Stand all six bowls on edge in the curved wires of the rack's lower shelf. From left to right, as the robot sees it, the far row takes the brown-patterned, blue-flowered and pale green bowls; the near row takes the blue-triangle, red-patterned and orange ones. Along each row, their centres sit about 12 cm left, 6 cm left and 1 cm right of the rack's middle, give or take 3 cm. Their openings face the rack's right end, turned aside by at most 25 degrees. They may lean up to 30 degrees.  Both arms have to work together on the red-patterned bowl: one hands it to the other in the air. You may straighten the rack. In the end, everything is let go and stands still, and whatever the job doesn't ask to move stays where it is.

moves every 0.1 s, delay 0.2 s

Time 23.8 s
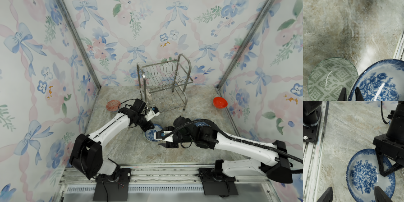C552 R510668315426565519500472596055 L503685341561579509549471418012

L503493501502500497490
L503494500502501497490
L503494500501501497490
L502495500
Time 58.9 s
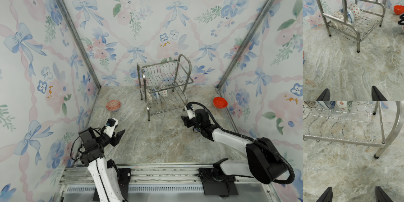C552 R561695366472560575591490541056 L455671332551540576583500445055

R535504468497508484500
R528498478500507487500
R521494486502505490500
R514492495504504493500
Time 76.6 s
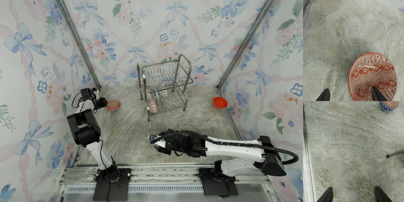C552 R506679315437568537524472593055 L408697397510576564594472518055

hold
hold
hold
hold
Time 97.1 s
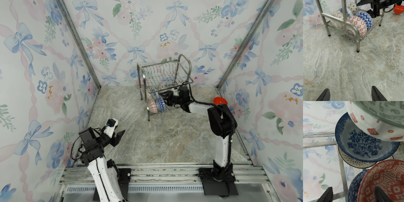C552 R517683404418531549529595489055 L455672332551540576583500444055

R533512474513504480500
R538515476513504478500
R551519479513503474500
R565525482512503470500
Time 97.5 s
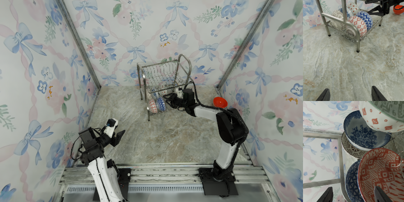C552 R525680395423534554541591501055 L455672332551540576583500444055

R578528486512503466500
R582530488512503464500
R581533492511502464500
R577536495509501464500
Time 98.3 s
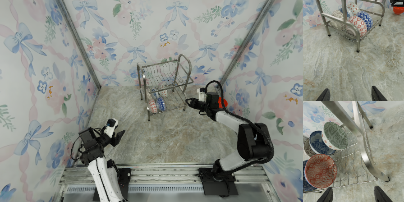C552 R570682392452549573584551521055 L455672332551540576583500444055

R580541515504501462500
R579540517503501462500
R573530519504501465500
R569523520504501468500
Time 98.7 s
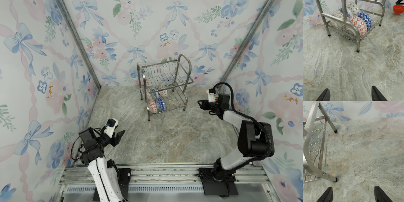C552 R596689396473555579596517521055 L455672332551540576583500444055

R560520517503501472500
R553520515502502476500
R542522511500502481500
R535523509499502486500
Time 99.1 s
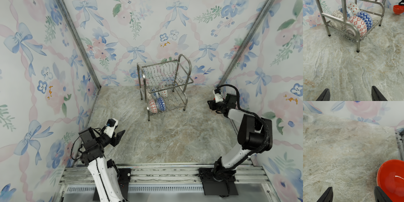C552 R617692401491556582597487519055 L455672332551540576583500444055

R522521506498502491500
R513519504498502495500
R507517502498502498500
R505518502497502499500
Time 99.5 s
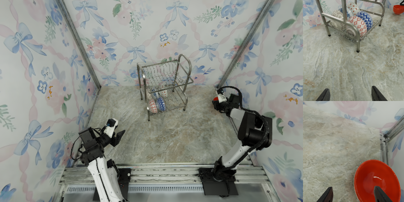C552 R626694403499555584595474519055 L455672332551540576583500444055

R505519501497502499500
R504519501497502500500
R504517500497502500500
R503511500
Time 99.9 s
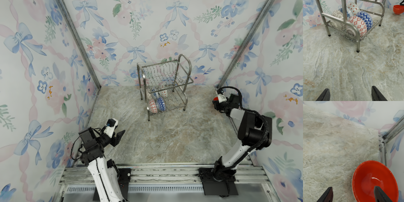C552 R627694403499555584594472519055 L455672332551540576583500444055

R502504500
hold
hold
hold
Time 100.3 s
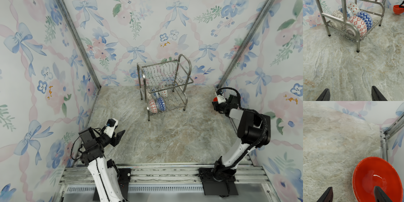C552 R628698403501556583594473518055 L455672332551540576583500444055

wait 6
R501508508
R503515517501500500500
R505523524
R504524525
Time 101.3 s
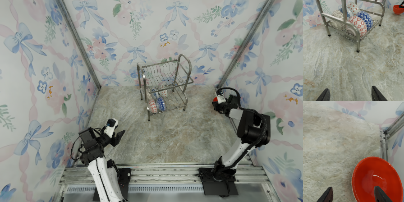C552 R628699404501557582594473518055 L455672332551540576583500444055

R502518522
R501511520
R500505517503500499500
R500502514
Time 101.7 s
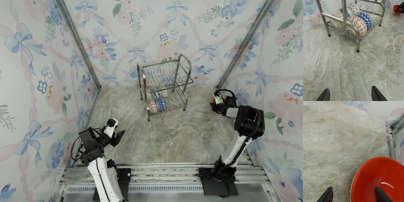C552 R630710410501558581595473518055 L455672332551540576583500444055

R498499510
R496498506
R496497504
R495497504
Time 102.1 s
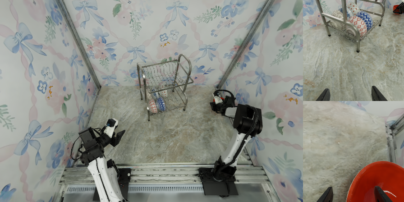C552 R632712413502557582595472517055 L455672332551540576583500444055

R495497504501500501460
R495497504501500501460
R495498503500500501463
R496499503500500500484
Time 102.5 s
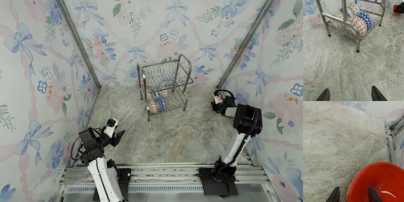C552 R632712413502557582595472517027 L455672332551540576583500444055

R498500501500500500488
R500499501500500500488
R500499500500500500488
R500489498499501501490
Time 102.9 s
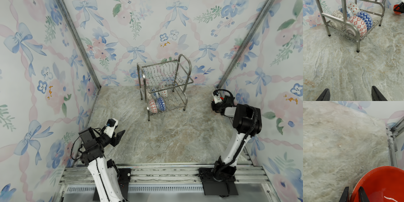C552 R630711414501557582595473517013 L455672332551540576583500444055

R500478496
R488470496501503506490
R475463496504505510490
R457454492507507514490
R445454486508507518490
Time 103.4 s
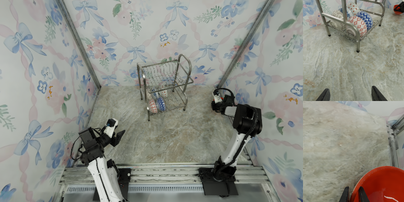C552 R629710414501558581596476516013 L455672332551540576583500444055

R440455476508508522490
R441453473509510524490
R444450470510510526490
R445448469512510527490
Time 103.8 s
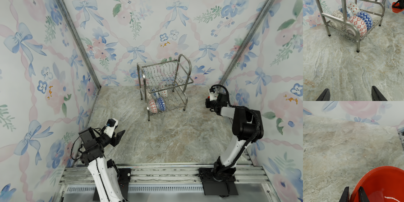C552 R610699410495554584599492511013 L455672332551540576583500444055

R446448468513510527490
R447450467513510528490
R448451468513509529490
R450451468514508529490
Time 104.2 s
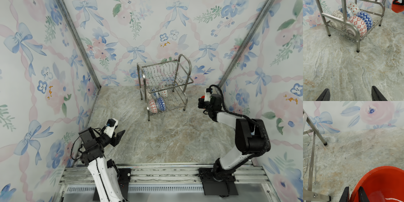C552 R589686400487545588598517506013 L455672332551540576583500444055

R454455472513506529490
R458459476513505528490
R463465484512504526490
R467470489511503523490
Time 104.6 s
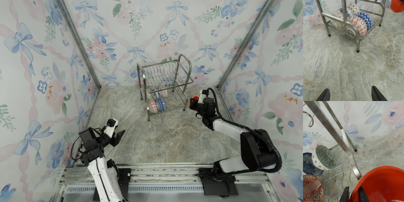C552 R569674390478532592590542507013 L455672332551540576583500444055

R474478493509502519490
R478486497507501515490
R490494499504502509490
R498498499503502505490
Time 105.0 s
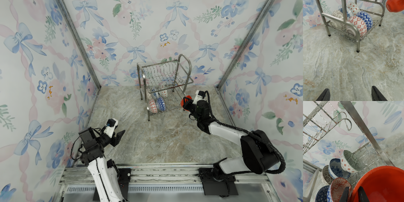C552 R555667387472519594579560511013 L455672332551540576583500444055

R504494499503503503490
R504493498504502502490
R504495498503502501490
R503496498503501501490
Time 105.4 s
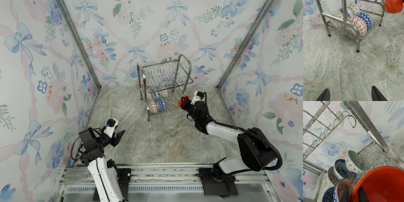C552 R553667387472517594576564511012 L455672332551540576583500444055

R503498497
R502499497
R502498498
R501496499
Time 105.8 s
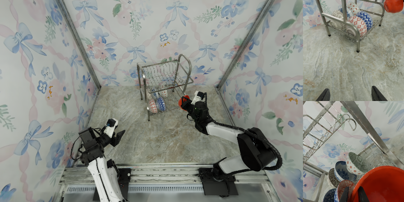C552 R553667387472515595576564512012 L455672332551540576583500444055

R501496499
R501497499
R501497499
R500497499
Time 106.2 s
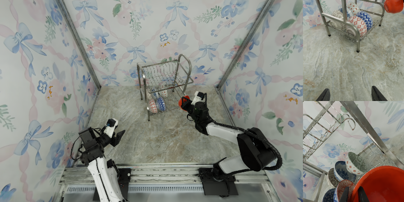C552 R554667387473515595576564512012 L455672332551540576583500444055

hold
hold
hold
hold
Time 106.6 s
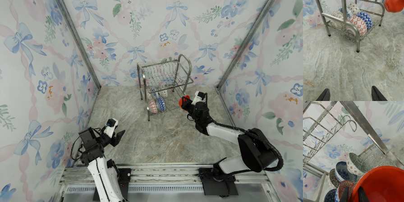C552 R554666387472514595575565512012 L455672332551540576583500444055

R484498508502496507490
R468496515504492514490
R456502526504488519490
R449506533503485521490
R454506534502484521490
